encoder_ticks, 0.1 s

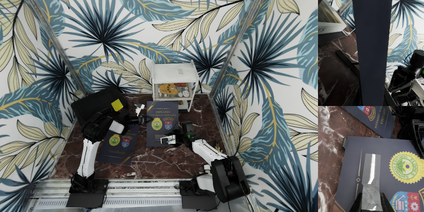R joints 15 74 32 -8 -33 -83, 273 -133 95, 37 68 -64, 81 12 58, 27. L joints -24 131 62 68 58 -51, 400 -27 115, 14 -99 0, -60 -9 80, 28. Camera -116 -67 895, 63 -1 -78, 2 -100 3
2217,2891,2414,1961,1672,1099,27,1776,3536,2754,2822,2713,1465,28

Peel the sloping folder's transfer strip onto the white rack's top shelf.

2169,2832,2414,1895,1639,1093,21,1776,3538,2757,2831,2714,1449,54
